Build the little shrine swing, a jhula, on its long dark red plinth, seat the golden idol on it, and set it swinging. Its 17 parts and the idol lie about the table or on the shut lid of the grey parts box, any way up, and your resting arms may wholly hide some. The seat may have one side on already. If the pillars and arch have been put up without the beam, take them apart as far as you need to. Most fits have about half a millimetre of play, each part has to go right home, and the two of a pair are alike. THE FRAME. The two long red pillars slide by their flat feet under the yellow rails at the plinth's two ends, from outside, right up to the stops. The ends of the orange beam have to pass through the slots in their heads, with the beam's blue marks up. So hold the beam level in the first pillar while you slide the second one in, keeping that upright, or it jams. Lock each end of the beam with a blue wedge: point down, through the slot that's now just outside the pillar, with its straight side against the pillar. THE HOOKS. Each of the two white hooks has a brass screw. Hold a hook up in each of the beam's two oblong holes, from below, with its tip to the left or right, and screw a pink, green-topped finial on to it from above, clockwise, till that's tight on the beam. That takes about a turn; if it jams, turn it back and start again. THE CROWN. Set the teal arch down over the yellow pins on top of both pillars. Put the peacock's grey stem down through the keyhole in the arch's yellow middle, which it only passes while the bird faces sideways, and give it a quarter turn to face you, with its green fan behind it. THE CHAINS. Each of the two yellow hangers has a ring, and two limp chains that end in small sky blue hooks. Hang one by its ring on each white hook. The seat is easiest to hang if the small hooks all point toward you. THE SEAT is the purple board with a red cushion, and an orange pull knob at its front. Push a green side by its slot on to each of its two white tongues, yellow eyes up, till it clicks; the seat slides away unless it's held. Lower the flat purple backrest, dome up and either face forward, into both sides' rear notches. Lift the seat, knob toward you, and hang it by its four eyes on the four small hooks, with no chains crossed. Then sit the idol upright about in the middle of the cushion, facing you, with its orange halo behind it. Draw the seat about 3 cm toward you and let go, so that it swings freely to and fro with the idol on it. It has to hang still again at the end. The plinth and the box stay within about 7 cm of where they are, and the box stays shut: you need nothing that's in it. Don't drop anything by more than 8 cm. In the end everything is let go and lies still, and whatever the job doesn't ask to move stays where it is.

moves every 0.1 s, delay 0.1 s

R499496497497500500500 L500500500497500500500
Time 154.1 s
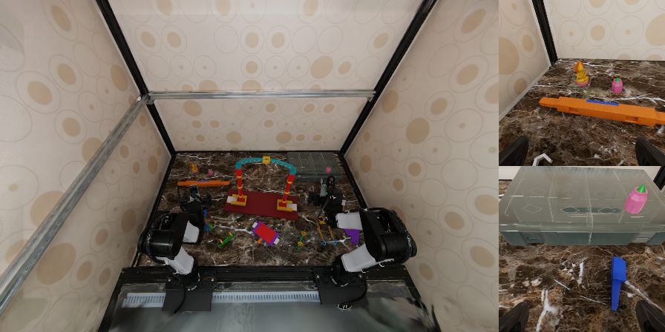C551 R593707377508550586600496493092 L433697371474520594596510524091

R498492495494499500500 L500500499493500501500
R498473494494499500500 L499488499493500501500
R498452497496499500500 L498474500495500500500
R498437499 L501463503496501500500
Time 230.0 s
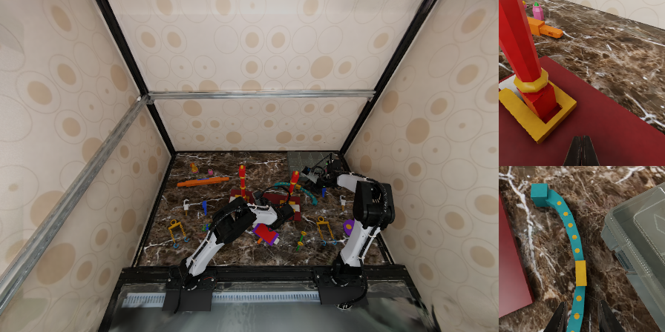C551 R578711389448576538553494585025 L506714370455537581585490551000

L480505501502499512500
L482505498499500513500
L487500499499499511500
L489498497499499511500
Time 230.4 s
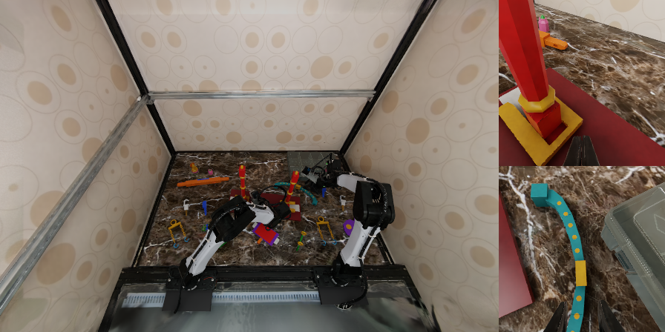C551 R578711389448576538553494585025 L504715371454535582585491551000

L489498496498499511500
L490498496498499511500
L490498496498499511500
L490498496499499510500
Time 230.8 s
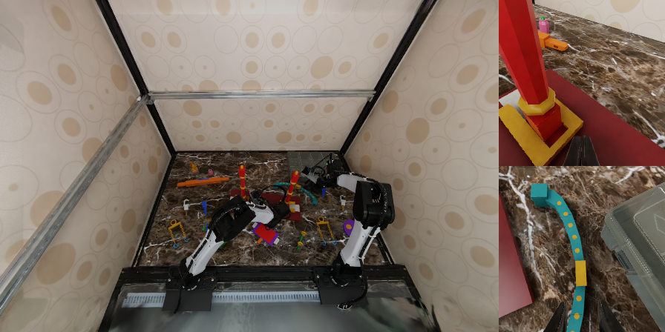C551 R578711389448576538553494585025 L503715371453534581585494552000

L492499496499499509500
L494501497499500507500
L495502497498500505500
L497504498498500504500
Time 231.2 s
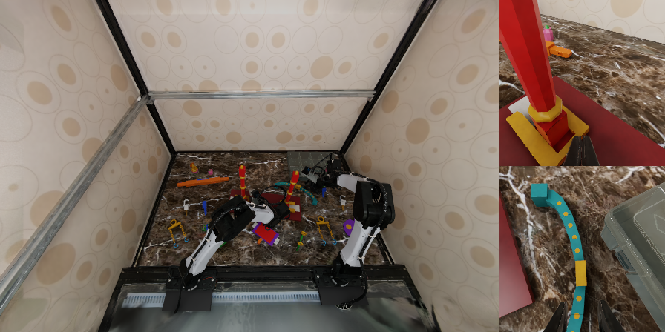C551 R578711389448576538553494585025 L502713371451532581585498552000

L497505498498500503500
L499504499
hold
hold
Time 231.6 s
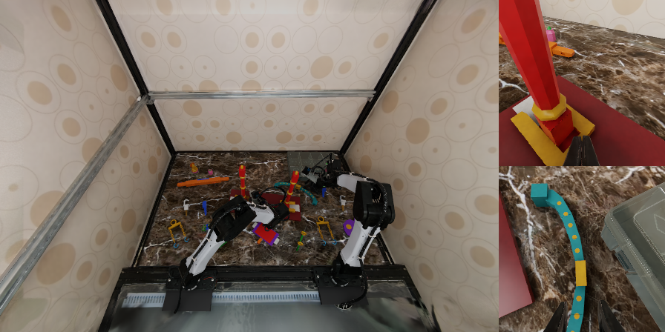C551 R578711389448576538553494585025 L501715370450531581585502552000

hold
L501497501501500497500
L501494502501500495500
L501491503502501494500
L501491503502501494500
L497491503501501495500
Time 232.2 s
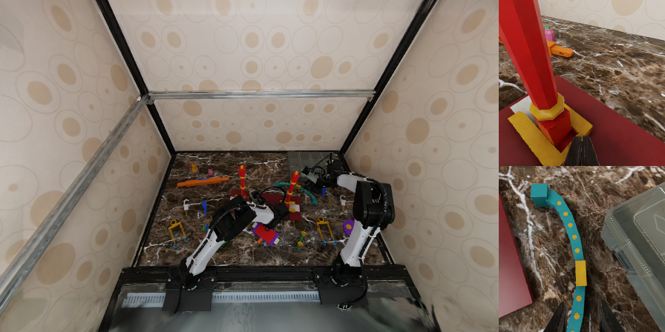C551 R578711389448576538553494585025 L501715370451531581586499552000

L495489504501501495500
L494489503501501496500
L494490503500501496500
L494491503500501496500
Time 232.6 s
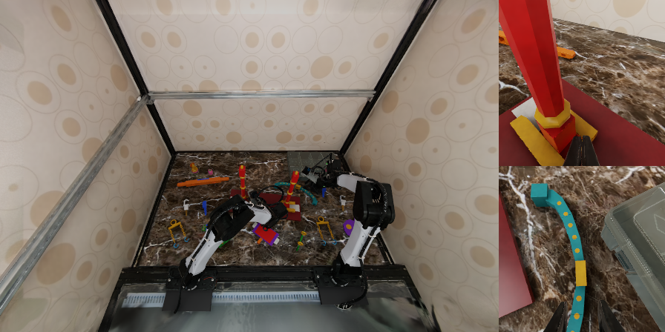C551 R578711389448576538553494585025 L499714371451531582586498552000

L494492502500501496500
L493492502500501496500
L494492502500501496500
L495491502500501496500
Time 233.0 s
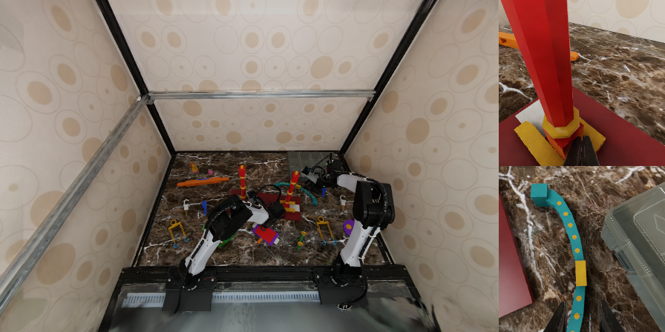C551 R578711389448576538553494585025 L496714371451531581585499552000

L494492503500501495500
L493492503500501496500
L493493503500501496500
L493493503500502496500
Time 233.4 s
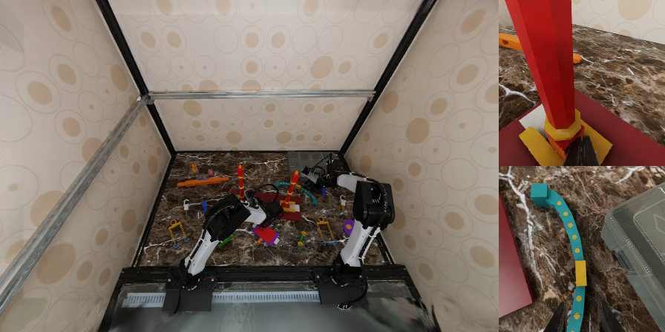C551 R578711389448576538553494585025 L494714372451530582585498552000

L493493503500502496500
L493493503500502496500
L494493504500502495500
L495493503500502495500
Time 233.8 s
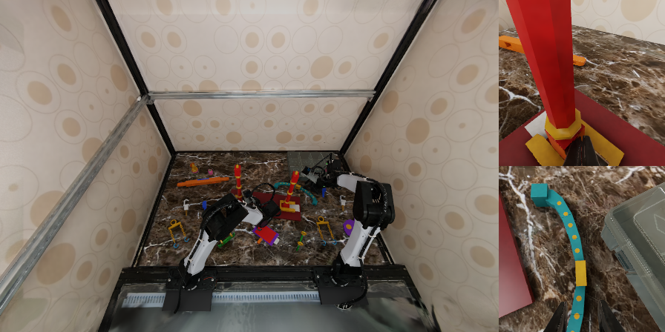C551 R578711389448576538553494585025 L491714372451530582585499552000

L495493503500502495500
L495493503499502495500
L495494503499502495500
L495494503499502495500
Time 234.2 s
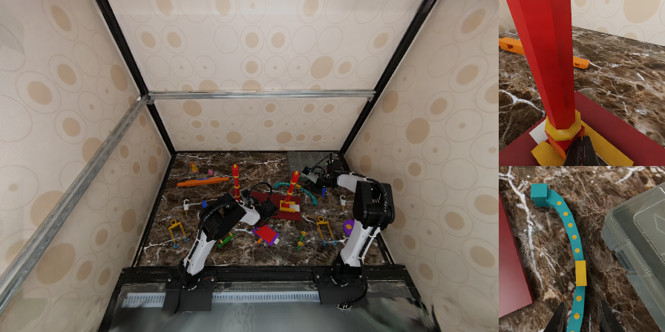C551 R578711389448576538553494585025 L489714373450530582585499552000

L495495503500502495500
L494495503500502495500
L495495503500502495500
L495494504500502495500
